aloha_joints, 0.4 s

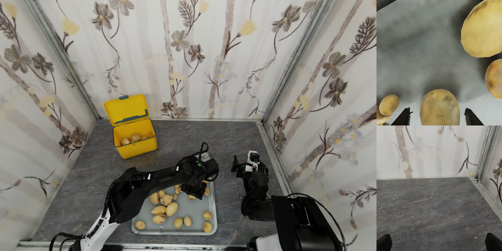R joints -2 87 12 67 4 0, 366 -327 131, 98 -10 -15, -10 -100 1, 95. L joints -58 134 110 -66 2 -35, 238 -77 27, -1 1 -100, -40 -92 0, 56. Camera -44 -50 803, 68 0 -73, 1 -100 1
[-1.006, 2.332, 1.914, -1.159, 0.032, -0.614, 0.59, -0.034, 1.524, 0.209, 1.170, 0.064, -0.002, 1.00]

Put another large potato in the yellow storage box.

[-1.008, 2.347, 1.904, -1.139, 0.028, -0.617, 0.53, -0.034, 1.524, 0.209, 1.170, 0.064, -0.002, 1.00]
